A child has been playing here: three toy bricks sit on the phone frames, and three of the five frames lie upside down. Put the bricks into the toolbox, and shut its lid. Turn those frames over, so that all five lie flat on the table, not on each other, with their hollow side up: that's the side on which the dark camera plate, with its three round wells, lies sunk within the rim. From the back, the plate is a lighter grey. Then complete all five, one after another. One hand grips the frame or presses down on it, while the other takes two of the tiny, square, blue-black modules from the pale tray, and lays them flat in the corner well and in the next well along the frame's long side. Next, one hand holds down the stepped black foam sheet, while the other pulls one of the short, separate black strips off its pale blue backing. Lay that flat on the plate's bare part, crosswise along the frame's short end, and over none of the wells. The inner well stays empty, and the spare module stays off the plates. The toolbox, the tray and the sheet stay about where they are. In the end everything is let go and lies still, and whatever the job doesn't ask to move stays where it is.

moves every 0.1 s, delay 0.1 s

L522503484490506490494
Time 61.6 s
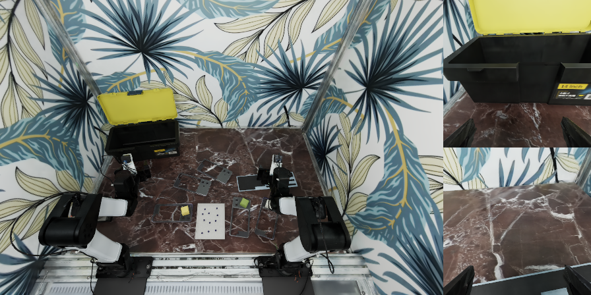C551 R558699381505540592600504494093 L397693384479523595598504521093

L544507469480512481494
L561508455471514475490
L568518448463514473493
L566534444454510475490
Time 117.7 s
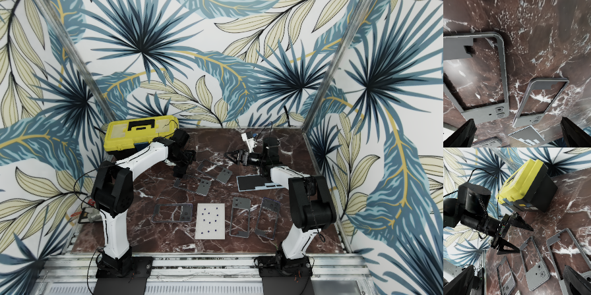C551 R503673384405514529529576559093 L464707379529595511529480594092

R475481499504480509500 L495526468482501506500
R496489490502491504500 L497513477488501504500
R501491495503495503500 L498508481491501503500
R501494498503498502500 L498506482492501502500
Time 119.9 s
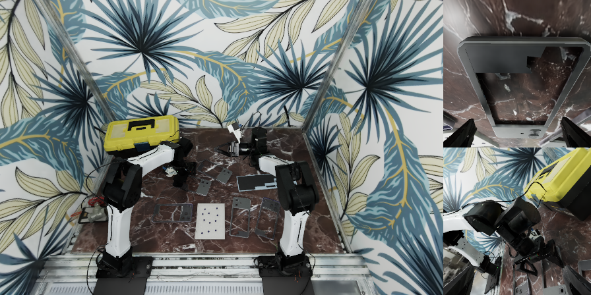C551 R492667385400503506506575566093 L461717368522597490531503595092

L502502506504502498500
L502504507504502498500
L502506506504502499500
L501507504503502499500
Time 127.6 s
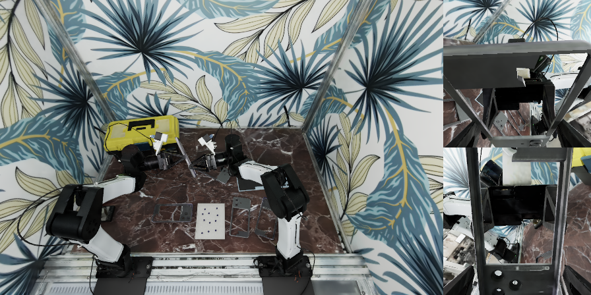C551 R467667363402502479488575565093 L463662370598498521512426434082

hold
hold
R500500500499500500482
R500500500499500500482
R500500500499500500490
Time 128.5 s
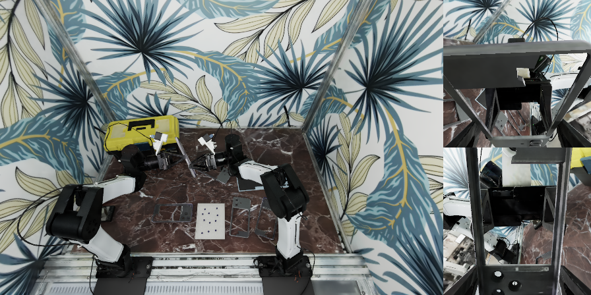C551 R467666363402502479488575565083 L463662370598498521512426434082

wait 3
L501500499500500500514
L501500499499500500511
L501501499499500500509
L500501500
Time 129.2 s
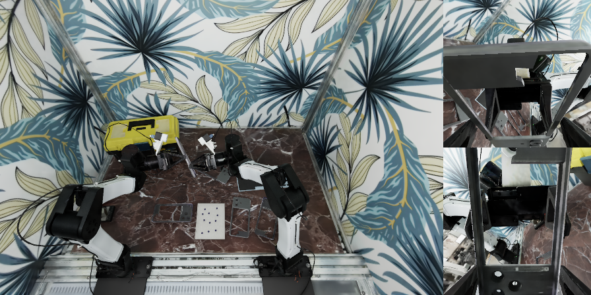C551 R467666363402502479488576564083 L463662370598498521512426434092

L500501500
hold
R514501503 L483501496
R528503506 L465502493
R526509505504505496490 L450501504499494499500
R522515503508511493490 L447500514500489499500
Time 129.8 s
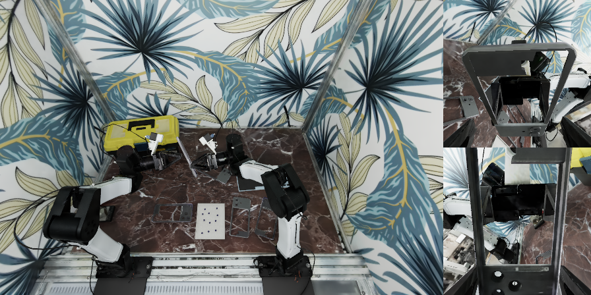C551 R469667364402502480489575565083 L456662370597498525515425435092

R509518496513514487490 L450499527500484500500
R501518494518514484504 L450501536500479500500
R497521495522513478500 L467502528499485500500
R496528495522511473490 L482501520500491500500
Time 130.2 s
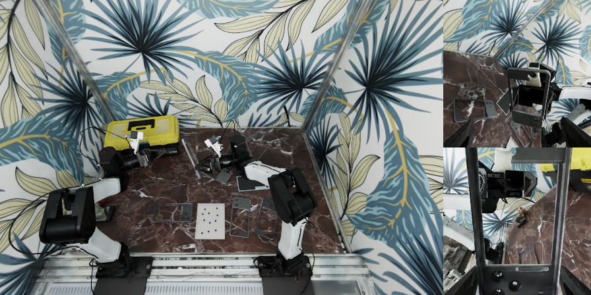C551 R472672365401515494506568573083 L439661378591497542526426438092

R498533496523508468490 L495504512499497500500
R500531499524504465490 L498505509
R502527499526499462504 L498505508
R504526499527495460500 L498505508
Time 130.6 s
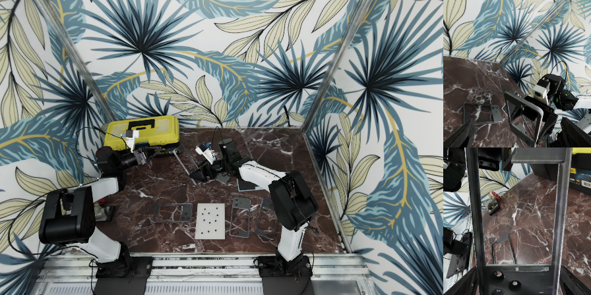C551 R469681364408539504526551582083 L437660380589497546529426439092

R506531497525490456490 L498504506
R508539496523486453490 L499503503
R512547494520482449490
R517548492519478447504
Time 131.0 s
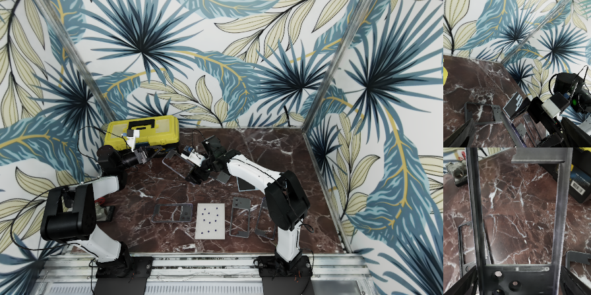C551 R464686365431571514531511595083 L437662382588497547529425440092

R520549491511481456500
R522549491503486466490
R524552491496492475490
R521551491493496481490
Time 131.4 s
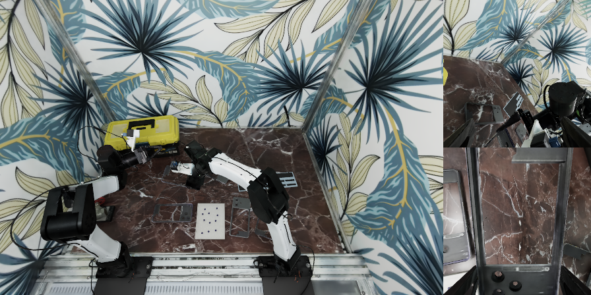C551 R464698364457589515515491598083 L437662382588497547529425440092

R516543492492497486504
R512535492493498490500
R509524493494498493500
R508516494495499495490
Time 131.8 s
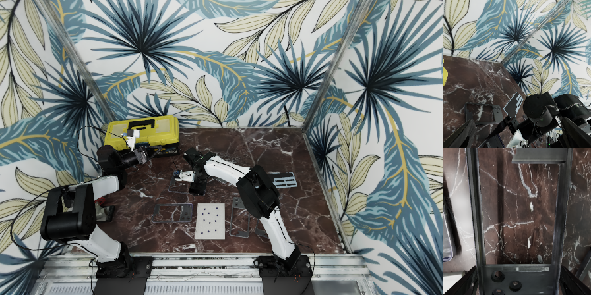C551 R468714362472596507511496599082 L437662382588497547529425440092

R508512494496499495490
R508512495496499495504
R507509495497499496500
R506507495497499497500
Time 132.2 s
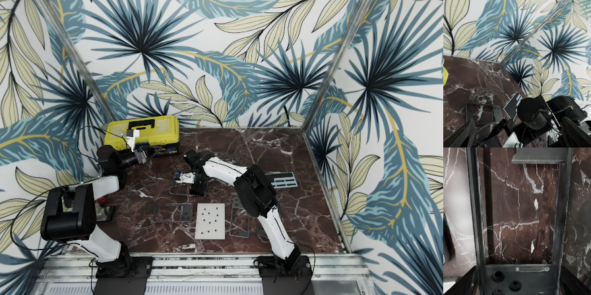C551 R468717362474596506510497599082 L437662382588497547529425440092

R506504495497499497490
R507503494497499497490
R507504494497499497504
R506504494497499497500
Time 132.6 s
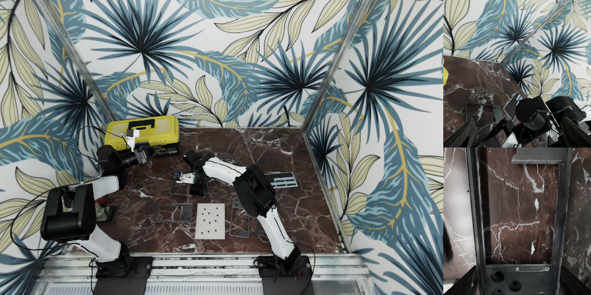C551 R468718362474597505510497599083 L437662382588497547529425440092

R506503495497500498490
R505503496498500498490
R503502497498500499504
R502502498
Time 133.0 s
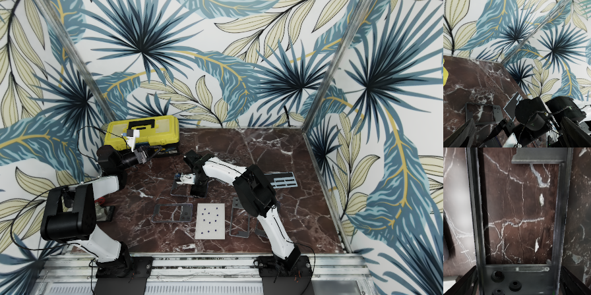C551 R469718361476597504510499600082 L437662382588497547529425440092

R502501499499500500490
hold
R500500500500500500504
hold
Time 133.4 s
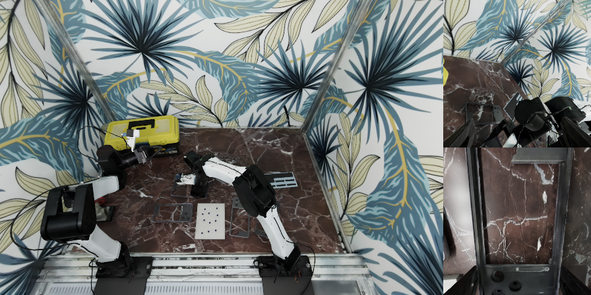C551 R470718361477597503510499600083 L437662382588497547529425440092

R499500499500500500514
R500500500500500500512
R500500500500500500509
hold
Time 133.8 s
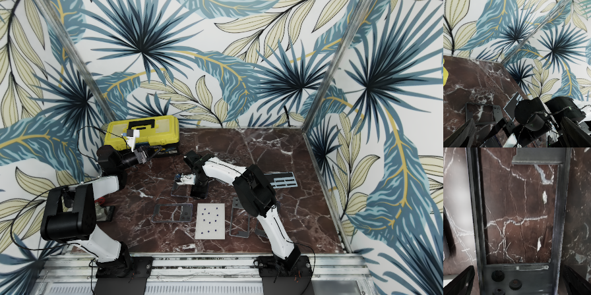C551 R470718361477597503510499600093 L437662382588497547529425440092

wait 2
R498484502503500503500
R497469503505500506500
R495454505508500509500 L511498491485505498500
R494439507510500511500 L522496482470510496500
R504441515509505508500 L532493472458515494500
R517451522506510504500 L538490464452518493500
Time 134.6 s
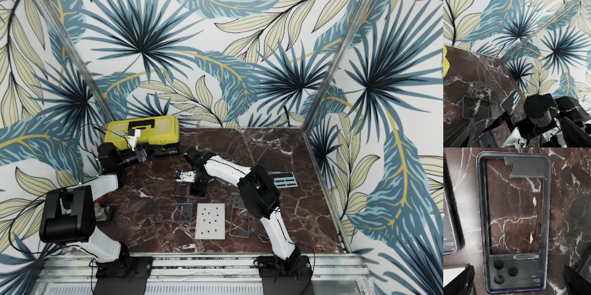C551 R469710362472596508510495599093 L438661381589503545527417451092

R537471534501518496500 L539496460446519492500
R556485545497525490500 L537502458441518493500
R567493550494529486500 L537504455438518494500
R570506547491530482500 L537501454438517494500
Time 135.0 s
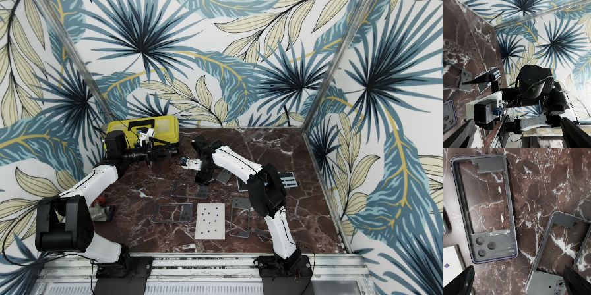C551 R479700373475596513525493597093 L449657374596514526517402487092

R559521530488524482500 L526503463452513495500
R546528514487518483500 L514508473466508496500
R530532499487510487500 L505507481479505497500
R516533492489505489500 L502501487488503497500
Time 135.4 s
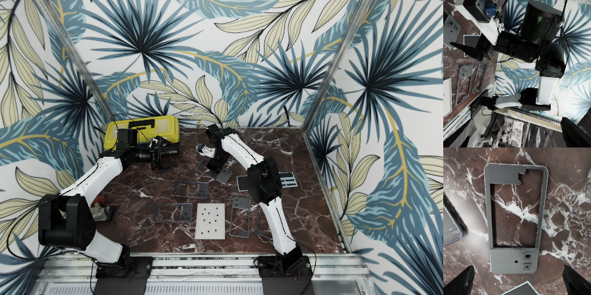C551 R496706386491599508547497588093 L457657365598519509516404524092

R509525491492503493500 L502498490493503497500
R507517495495502495500 L502497491495503497500
R504506498498502497500 L502497492496503498500
R503501500500502497500 L502498494498502498500
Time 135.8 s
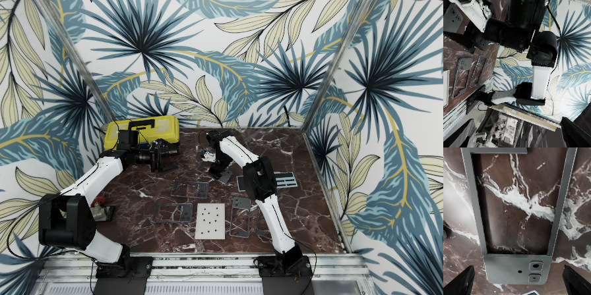C551 R498715383497600499549502587093 L457658364598518507515406530092

R503500500500502498500 L502498497
R503500500 L501498499
R503500500
R503500500
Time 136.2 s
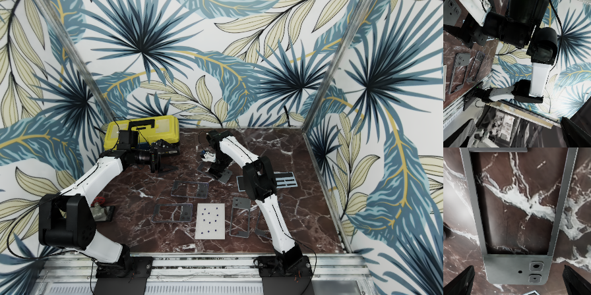C551 R499715383498600498549503587093 L457657363598517505514407533092

R503500500
R502500500
hold
hold
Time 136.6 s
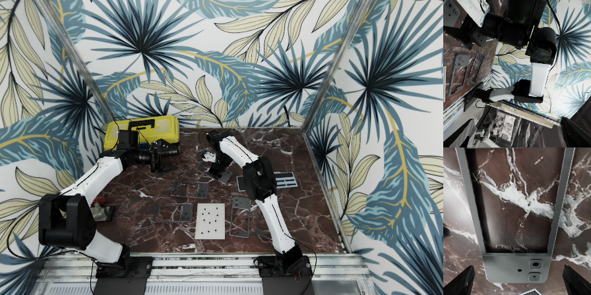C551 R499715383499600498550502587093 L457657363599516505514406532092

hold
hold
R499502499
R498504497
R498506497
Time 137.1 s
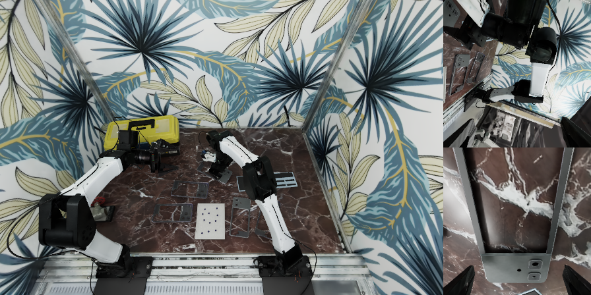C551 R499715383499600498550502586093 L457657363599516505514406532092

R499508497
R498509498
R497510499
R497509500
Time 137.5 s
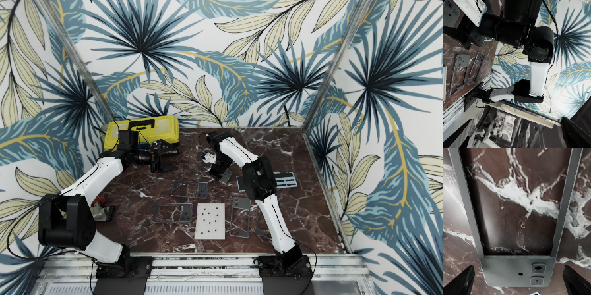C551 R500717383500600497551502586093 L457657363599516505514406532092

R497509500
R497507499
R498506499
R498505498
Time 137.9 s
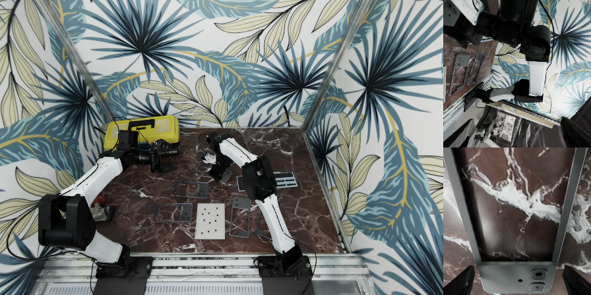C551 R500719383500600498551502586093 L457657363599516505514406532092

R498503499
R498503499
R498503498
R498502498
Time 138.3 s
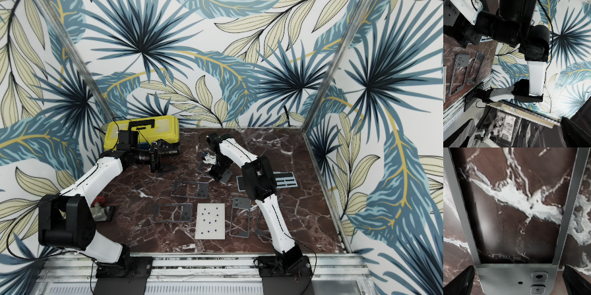C551 R500719383500600498551502586093 L457657363599516505514406532092

R498501499
R497498500
R498497500
R499498500
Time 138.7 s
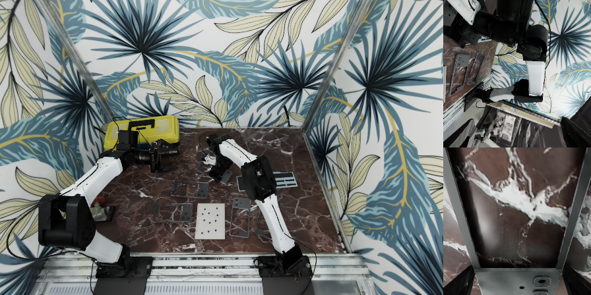C551 R499720382500600498550502586093 L457657363599516505514406532092

R499498500
R500498500
R500498500
R500498500
R500498500
R500498500
R500498500
R500498500
R500498500
R500498500
R500498500
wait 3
R500498500500500500482
R500498500500500500482
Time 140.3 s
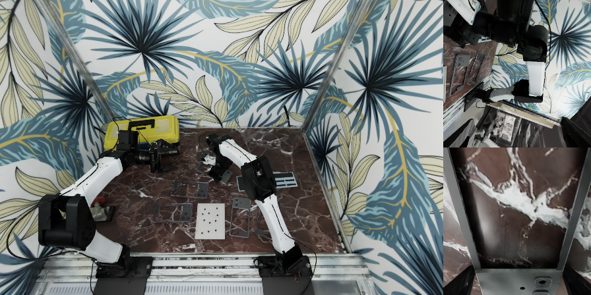C551 R499720382500600498550502586093 L457657363599517505514406532092

R500498500500500500490
R500498500500500500493
R500498500500500500493
R500498500500500500493
R498479503504500502490
R497460505509500505490
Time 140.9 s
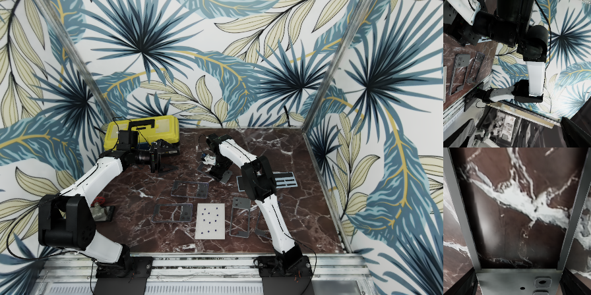C551 R499720382500600498550502586083 L457657363599517505514406532092

R495442507513500507504
R493433508515500509500
R491444505518495515500
R491460501520489521490
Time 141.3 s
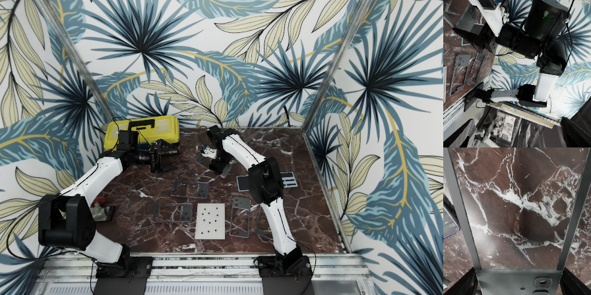C551 R498703384492599510550495586082 L457657363599517505514406532092

R489472498524483526490
R483470506531479531504
R478464515538476533500
R476459520543475533500
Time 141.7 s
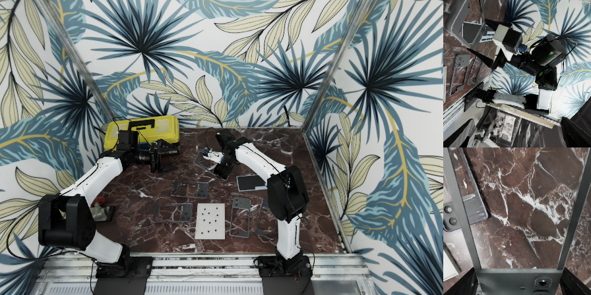C551 R499695375471593523539489591082 L457657363599517505514406532092

R474455520547473531490
R473452518549472529490
R474448515552472526504
R477444513555473524500
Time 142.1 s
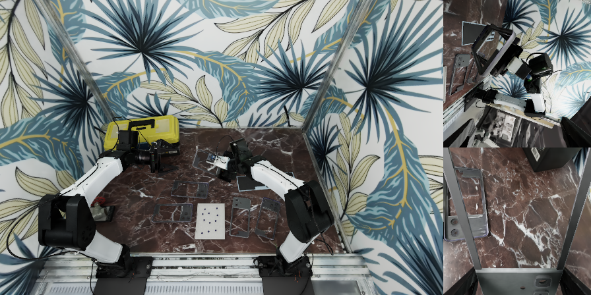C551 R496690374445573540525469592082 L457657363599517505514406532092

R479441509558473522500
R482438506561474520490
R484436503564475518490 L519504501
R486436499566477516504 L537508502
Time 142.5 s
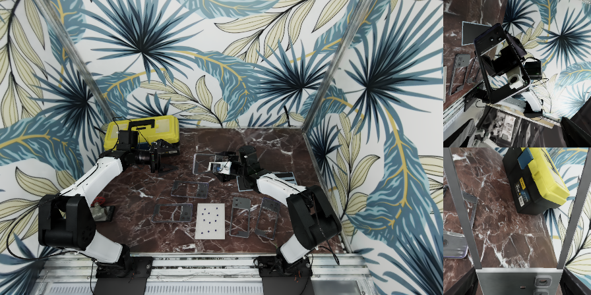C551 R491680374421537549512431572082 L457657363598517505514406532092

R490451499550483512500 L546509503
R495468499534490508500 L544501509503498500500
R499480500520495505490 L536497515504496499500
R501488501513498503490 L534500518503495499500
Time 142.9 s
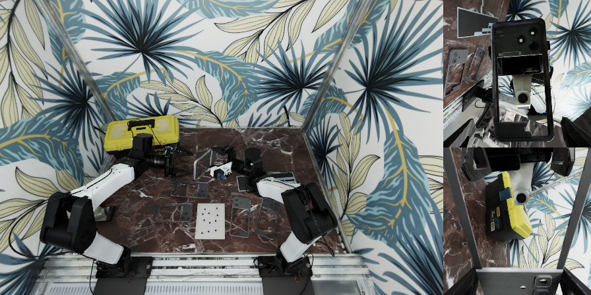C551 R487668374411509544510409539082 L472661359598518500517407533092

R502496503508500502504 L523504516502496499500
R503500504505500501500 L513506513500496500500
R503501504504501501500 L504503511501496500500
R502501502502501501490 L500503510501497500500
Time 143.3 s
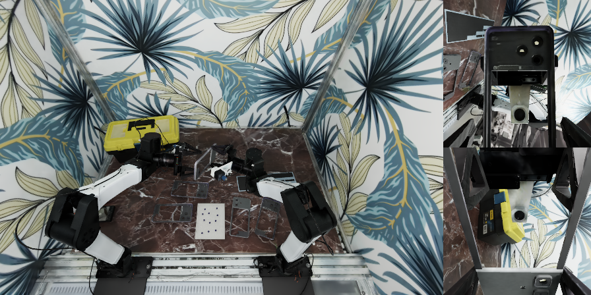C551 R487666374410505543511406533082 L479661361598518502516407532092

L500503508
R500498501501500501504 L500503507
L500503506
L500503505
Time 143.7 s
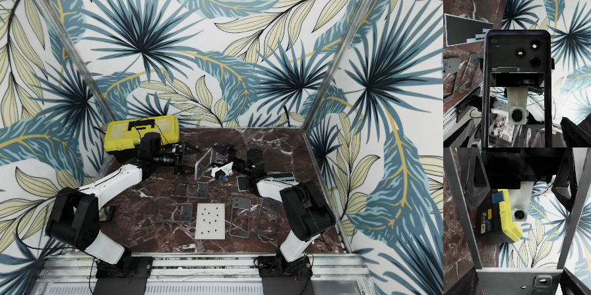C551 R488666374410503544512406531082 L479661362598518504516407532092

R500500501499500500490 L500501503
L499500502
R500499501499500500504
hold
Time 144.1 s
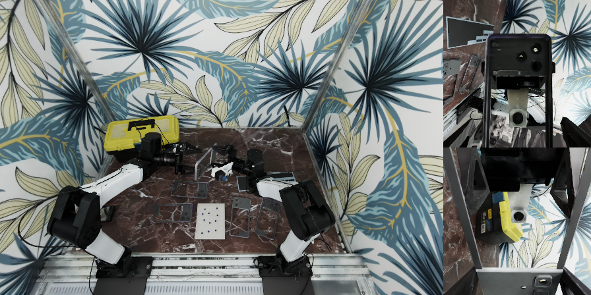C551 R488666374410503544512406531082 L479662363598518504515407532092

hold
R500499500499500500490
hold
R500499500500500500504
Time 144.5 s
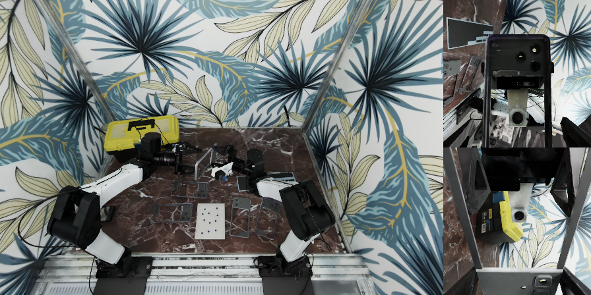C551 R488666374410503544512406531082 L479662363598518504515407532092

hold
R500498500
R500498500501500500490
R500498500 L504501502502500500500
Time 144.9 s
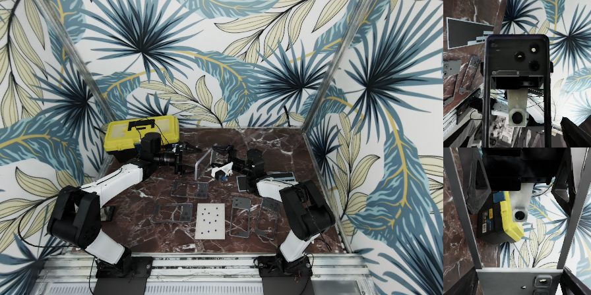C551 R488667374410504544512406532082 L479662363598518504515407532092

R500498500501500500504 L508503504503501500500
R500498500 L509502504504501500500
L510500503504501500500
R500498500500500500490 L509495502504500499500
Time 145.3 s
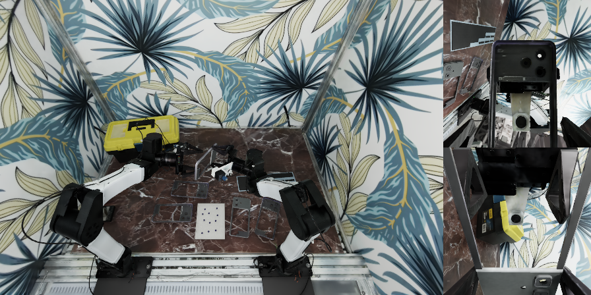C551 R488666374410503544512406531082 L479664364598518505516407533092

L511493501505500499500
R500499500500500500504 L511494501504500499500
L511496501
L508496501
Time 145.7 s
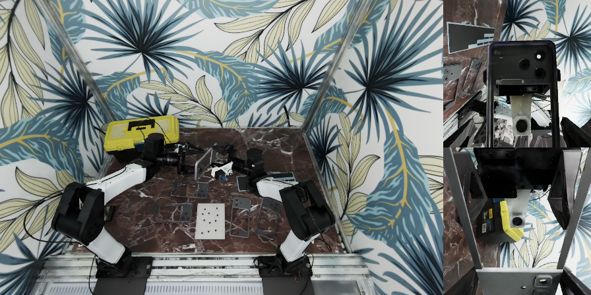C551 R488666374410504544512406532082 L481664365598518505516406531092

R500499500501500500490 L506496501
L505495500
R500499499501500500504 L505495499
L505495499
